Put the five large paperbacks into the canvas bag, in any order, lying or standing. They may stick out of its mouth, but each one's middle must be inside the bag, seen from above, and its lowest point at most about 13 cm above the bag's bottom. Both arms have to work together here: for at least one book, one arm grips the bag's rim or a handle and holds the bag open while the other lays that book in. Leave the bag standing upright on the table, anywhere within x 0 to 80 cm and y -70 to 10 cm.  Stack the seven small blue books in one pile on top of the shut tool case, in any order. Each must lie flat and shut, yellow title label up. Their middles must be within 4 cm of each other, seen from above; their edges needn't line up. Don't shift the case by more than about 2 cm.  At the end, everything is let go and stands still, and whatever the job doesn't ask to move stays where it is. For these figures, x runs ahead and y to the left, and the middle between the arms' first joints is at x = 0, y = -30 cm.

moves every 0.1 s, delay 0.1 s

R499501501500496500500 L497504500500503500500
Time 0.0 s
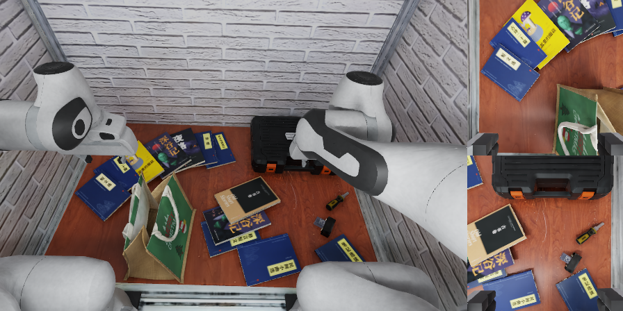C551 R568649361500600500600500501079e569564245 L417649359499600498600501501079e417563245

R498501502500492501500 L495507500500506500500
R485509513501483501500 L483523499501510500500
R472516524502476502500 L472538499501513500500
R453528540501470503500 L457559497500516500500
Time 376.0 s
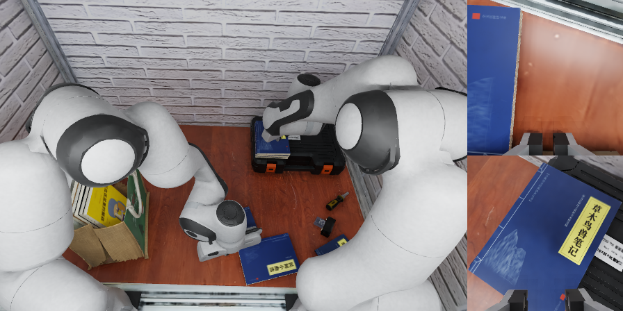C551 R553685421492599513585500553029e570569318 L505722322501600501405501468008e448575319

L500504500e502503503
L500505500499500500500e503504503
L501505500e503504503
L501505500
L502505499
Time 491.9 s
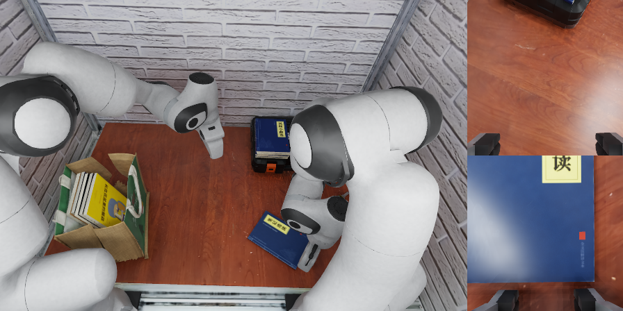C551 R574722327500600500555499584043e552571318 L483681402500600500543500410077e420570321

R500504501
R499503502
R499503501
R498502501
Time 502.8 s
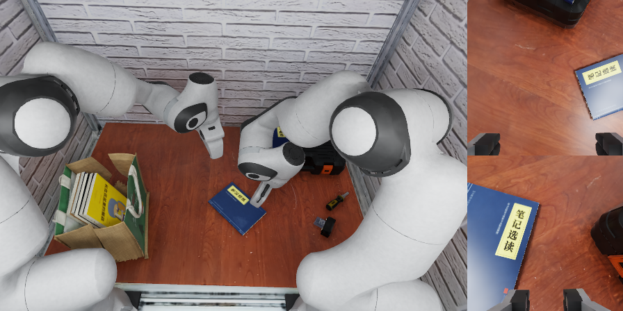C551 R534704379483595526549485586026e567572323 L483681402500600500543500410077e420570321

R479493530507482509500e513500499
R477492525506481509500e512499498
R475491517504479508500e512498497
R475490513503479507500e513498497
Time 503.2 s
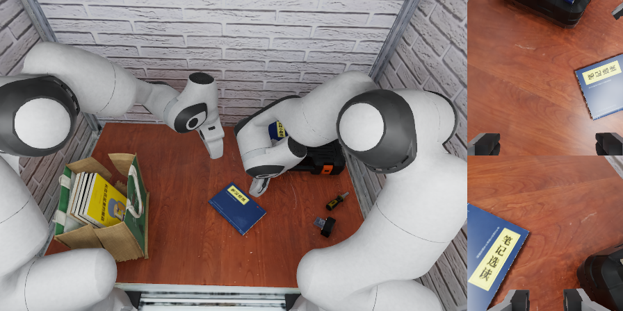C551 R528703390469591529533481593026e570572324 L483681402500600500543500410077e420570321

R475490507502479507500e514498497
R476491502501478506500e514499497
R477492498500477505500e515499497
R478493494499477503500e515499497
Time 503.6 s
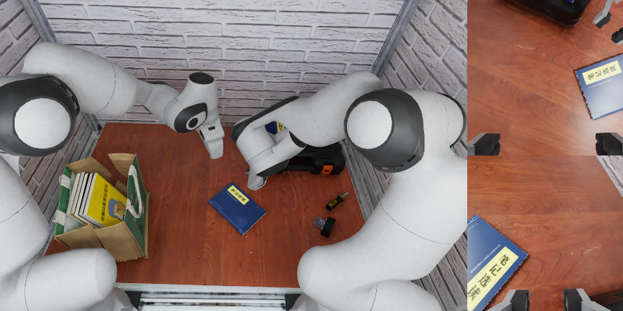C551 R520700395457587524513480597026e574573324 L483681402500600500543500410077e420570321

R480494489498477502500e515500497
R482495485498477500500e515499497
R485496482497477499500e515499496
R488497479497478497500e515499496
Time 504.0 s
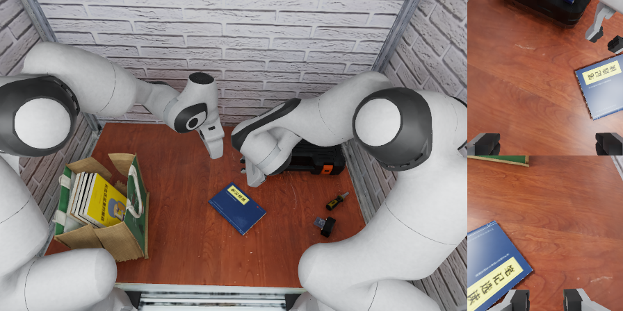C551 R515699395451586514493480598026e577573324 L483681402500600500543500410077e420570321

R492498477497479496500e515499496
R496500475497480495500e515499495
R499501474497480494500e514499495
R503502473497481492500e514499495
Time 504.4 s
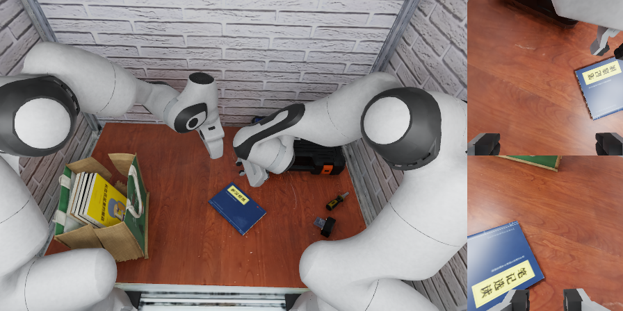C551 R512698391453588502470482594026e580573324 L483681402500600500543500410077e420570321

R505503474497482491500e513499495
R508503475497484491500e513499495
R510504476498485490500e512499495
R512504477499486490500e512499495
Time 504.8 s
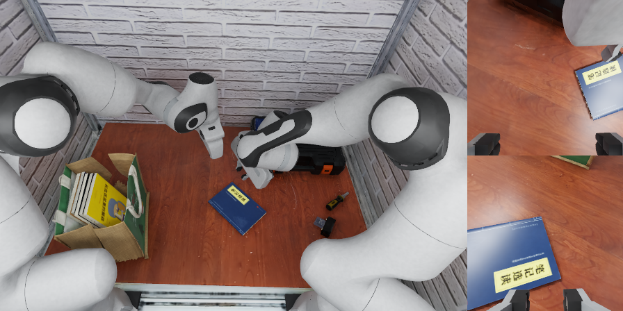C551 R514699386462592491450488585026e584574324 L483681402500600500543500410077e420570321

R513504479499487490500e512499495
R514504480500488490500e511499495
R514504482500490490500e510499495
R514503483500491491500e509499495
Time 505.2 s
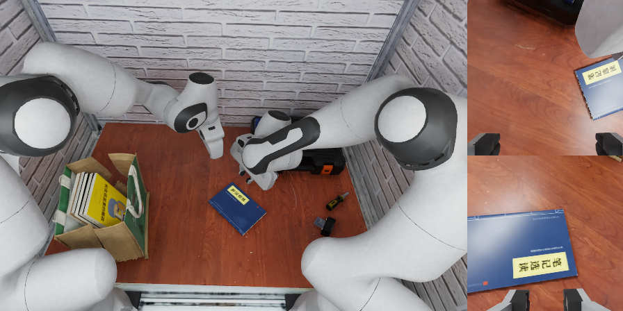C551 R518701383472595486438493578026e586574323 L483681402500600500543500410077e420570321

R513503484500492491500e509499495
R512502486500493492500e508499495
R510502487500495493500e507499495
R508501488500496494500e506499496
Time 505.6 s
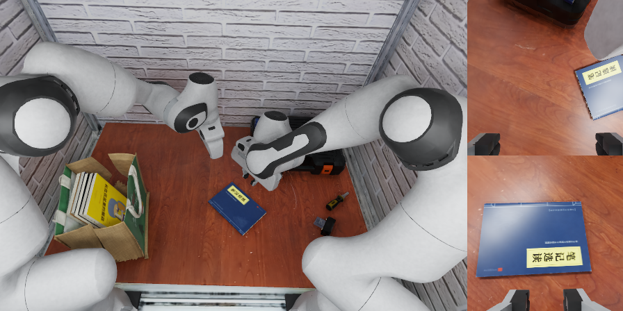C551 R522702381481597485431497572026e588574323 L483681402500600500543500410077e420570321

R506501489500498495500e505499496
R504500490500499497500e505499496
R502500490
R502500490
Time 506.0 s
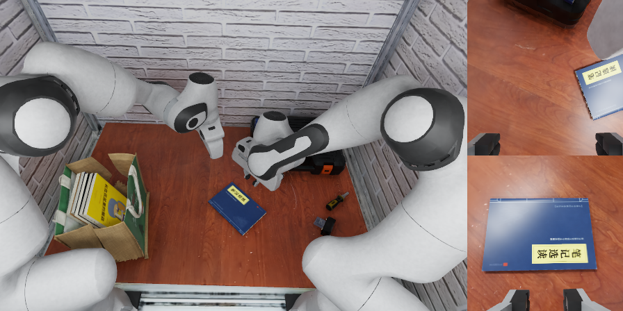C551 R523702381483598485429499571026e588574322 L483681402500600500543500410077e420570321

R502500490
R501500490
R501500491
R501500494
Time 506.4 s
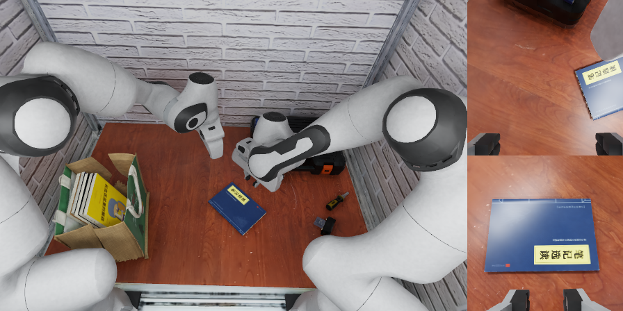C551 R523702379484598485429499571026e589574322 L483681402500600500543500410077e420570321

R501500497
hold
hold
hold
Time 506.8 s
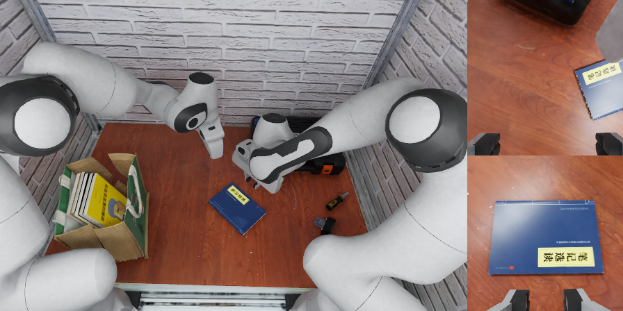C551 R524702378485598485429500571026e590574322 L483681402500600500543500410077e420570321

hold
R501505502 L502502495500499500500
R502510504 L503505490500497499500
R505523507 L508515473501493499500
R506536510 L512523457502490498500
R502543511 L517532436502487498500
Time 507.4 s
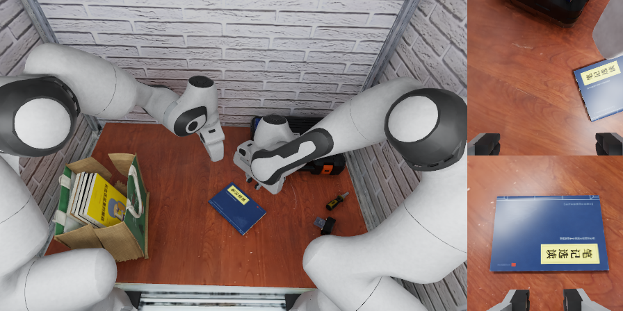C551 R525704378486598485429501570026e590574322 L483683401501600500544500410077e420570321

R497545509 L520537422503485498500
R494537508 L520540415503484498500
R493529508 L518541414504483499500
R494520509 L516540418505484499500
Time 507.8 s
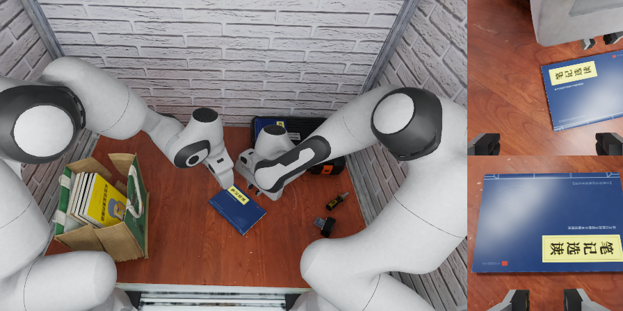C551 R527716378486598484429501570026e591582331 L491696377506600501557498418077e425569318

R496514510 L516539423505484498500
R498511510 L513540441504487498500
R498510509 L510542458503490499500
R498507509 L507539480502494499500
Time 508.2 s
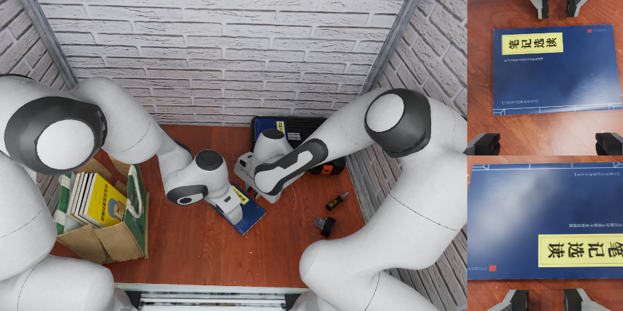C551 R526721378485597483429501570026e591585335 L496709354507600507569500427077e433569317

R498505508 L506539493500497500500
R498503509 L505535500
R499502509 L506531505
R499502509 L507527506
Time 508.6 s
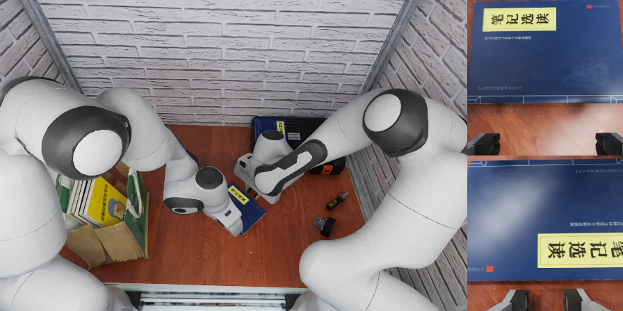C551 R526722378485597483429501570026e590586335 L495716349507599508571501430077e441572318

R499502508 L508523505
R499502507 L508519503
R499502504 L508515503
R499501502 L508513502
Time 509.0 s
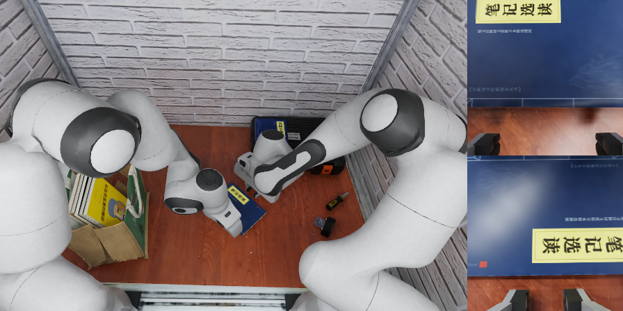C551 R526722380485598485429500571026e589586336 L495719350507599508571501430077e443575321

L507512503
L507512503
L507512503
L507511502
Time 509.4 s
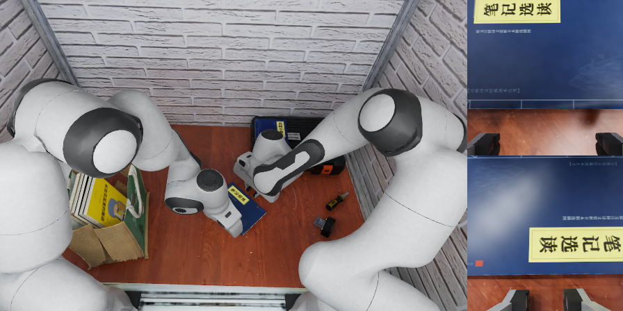C551 R525722380485598485429500570026e589586336 L496720350507599508571501430077e443575321

L505509501
L503505501
hold
L499498501
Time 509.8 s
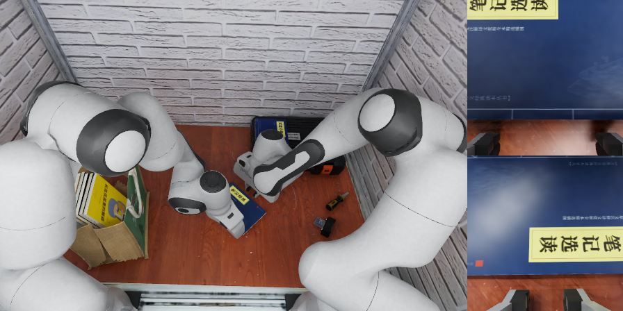C551 R525722380485598485429500570026e589586336 L497723351507600507571500430077e446578324

L499496500
L498496500
L498496499
L498496499
L498496499
L498496499
L498496499
L498496499
L498496499
L498497499
L498498498
